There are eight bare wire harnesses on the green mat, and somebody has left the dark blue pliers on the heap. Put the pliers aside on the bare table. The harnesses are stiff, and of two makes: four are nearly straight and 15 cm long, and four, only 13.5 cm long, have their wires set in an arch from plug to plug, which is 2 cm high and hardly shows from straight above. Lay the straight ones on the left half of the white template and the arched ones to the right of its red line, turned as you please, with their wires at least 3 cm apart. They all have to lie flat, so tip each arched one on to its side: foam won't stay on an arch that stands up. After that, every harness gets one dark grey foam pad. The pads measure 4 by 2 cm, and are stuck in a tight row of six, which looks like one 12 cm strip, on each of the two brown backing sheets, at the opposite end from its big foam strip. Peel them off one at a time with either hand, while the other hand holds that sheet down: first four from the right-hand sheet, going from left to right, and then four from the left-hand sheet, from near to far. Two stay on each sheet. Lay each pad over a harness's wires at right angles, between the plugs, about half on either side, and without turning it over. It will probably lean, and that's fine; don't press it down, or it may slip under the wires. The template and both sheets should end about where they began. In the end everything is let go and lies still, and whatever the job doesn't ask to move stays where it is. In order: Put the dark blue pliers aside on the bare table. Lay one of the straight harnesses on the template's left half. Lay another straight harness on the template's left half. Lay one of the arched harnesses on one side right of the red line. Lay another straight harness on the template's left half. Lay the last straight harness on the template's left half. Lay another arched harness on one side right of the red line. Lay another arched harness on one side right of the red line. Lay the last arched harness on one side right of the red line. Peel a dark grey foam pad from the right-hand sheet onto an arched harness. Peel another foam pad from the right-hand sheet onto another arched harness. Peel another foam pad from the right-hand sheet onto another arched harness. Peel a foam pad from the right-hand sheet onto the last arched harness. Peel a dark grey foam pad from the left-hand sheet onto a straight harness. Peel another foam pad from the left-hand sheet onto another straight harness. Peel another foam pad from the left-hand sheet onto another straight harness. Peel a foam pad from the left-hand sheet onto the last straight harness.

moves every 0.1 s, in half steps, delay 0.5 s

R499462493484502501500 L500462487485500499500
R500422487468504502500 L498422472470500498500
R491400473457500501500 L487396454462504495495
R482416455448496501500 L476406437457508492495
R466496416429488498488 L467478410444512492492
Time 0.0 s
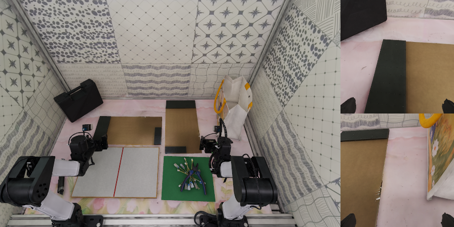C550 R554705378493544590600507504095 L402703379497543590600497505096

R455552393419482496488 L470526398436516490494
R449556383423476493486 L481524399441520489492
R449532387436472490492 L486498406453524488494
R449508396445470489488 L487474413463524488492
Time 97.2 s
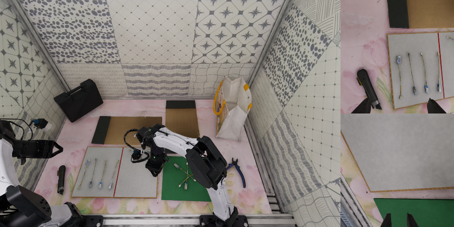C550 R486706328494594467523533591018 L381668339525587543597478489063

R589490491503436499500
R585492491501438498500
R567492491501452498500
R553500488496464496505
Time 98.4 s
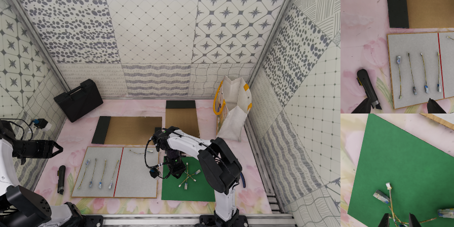C550 R509708327515595473461531587023 L381668339525587543597478489063

R526510484488498492500
R526504484490498493500
R523500485492498494500
R523498485492498494500
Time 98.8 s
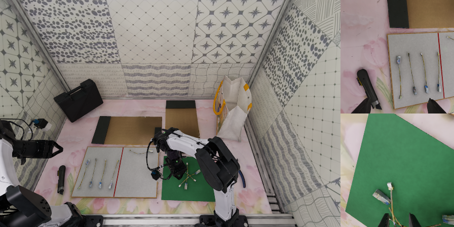C550 R510711327518594471459534585023 L381668339525587543597478489063

R523498485492498494500
R523498485492498494500
R521498484492498494500
R518496487493500496500
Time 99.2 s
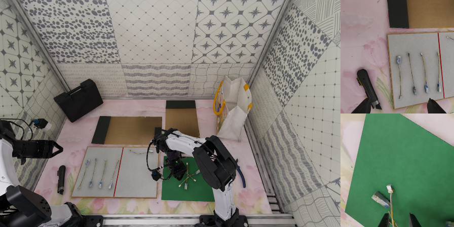C550 R511712327519593469459536584023 L381668339525587543597478489063

R512496490
R505496494
R502496496
R499496497
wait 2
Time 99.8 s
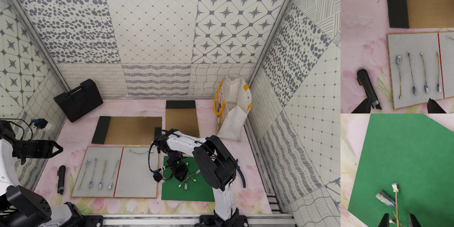C550 R513713325522592467459539582023 L381668339525587543597478489063

hold
hold
hold
hold
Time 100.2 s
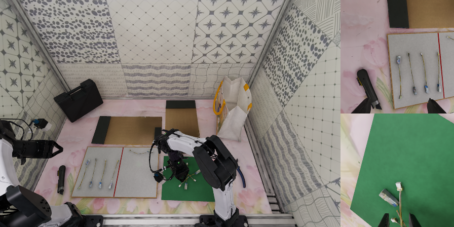C550 R514713325522591466460540582023 L381668339525587543597478489063

hold
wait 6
R501514498496500496500
R504528496491498491500
R508536493488498488500
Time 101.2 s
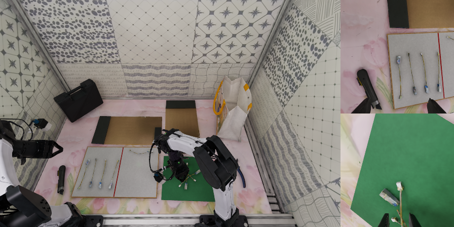C550 R514712325522592466459540582023 L381668339525587543597478489063

R512542490487500487500
R512540490487500487500
R512536490487500487500
R508530493490500488500
R506522496493500492500
R503514499496500496477
R503512499497500496477
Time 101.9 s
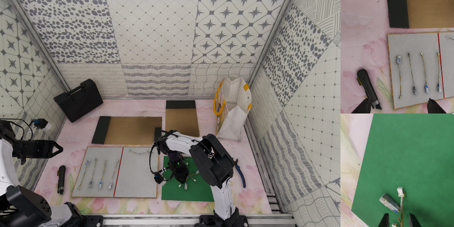C550 R515716324525589462461546580023 L381668339525587543597478489063

R503512499497500496493
R503512499
R503512499
R502510501
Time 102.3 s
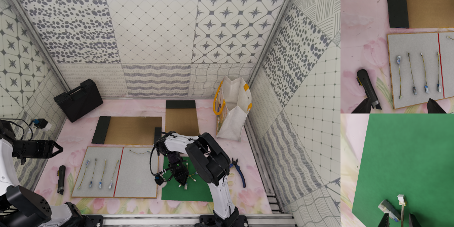C550 R515718323528587459462549579008 L381668339525587543597478489063

R499492502504498502500
R499474502512498508500
R498454504518500513500
R499434506525500521500
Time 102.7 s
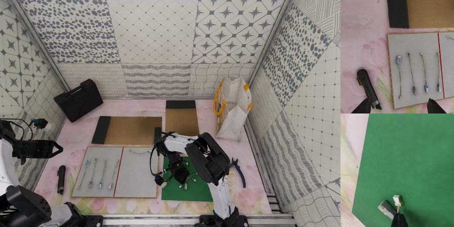C550 R516719323528586458463550578001 L381668339525587543597478489063

R495414511531500527500
R496408509535500529500
R497434505525500521500
R501462503514500512500
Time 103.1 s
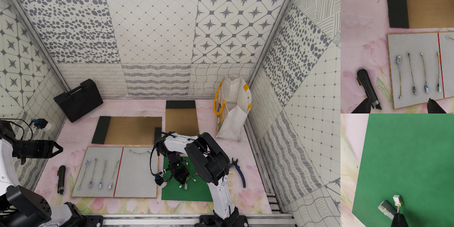C550 R516718322528587459462549579001 L381668339525587543597478489063

R502486501507500504500
R503494499
R503494499
R502492501
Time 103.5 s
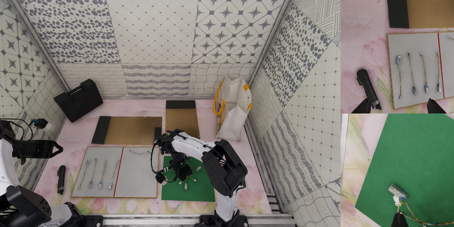C550 R515705323515595473457530585001 L381668339525587543597478489063

R501492503
R498490504
R498492504
R498496504
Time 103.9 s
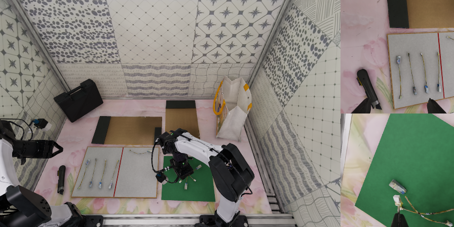C550 R515705323514595474457530585001 L381668339525587543597478489063

hold
hold
hold
R470502512512506508500
